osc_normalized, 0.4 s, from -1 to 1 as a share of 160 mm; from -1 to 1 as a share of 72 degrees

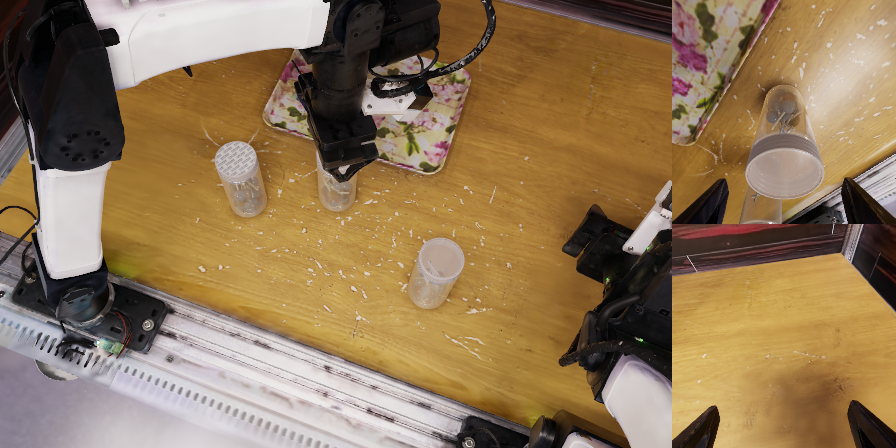R 304 -327 95, 89 -7 -45, -12 -99 -7, 93. L 266 56 135, -5 4 -100, -79 -61 1, 77. Camera -97 -81 735, 40 15 -91, 34 -94 0

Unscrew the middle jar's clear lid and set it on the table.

[0.000, 0.000, 0.000, 0.000, 0.000, 0.000, -1.00, -0.006, 0.001, -0.072, 0.000, 0.002, -0.035, -0.63]
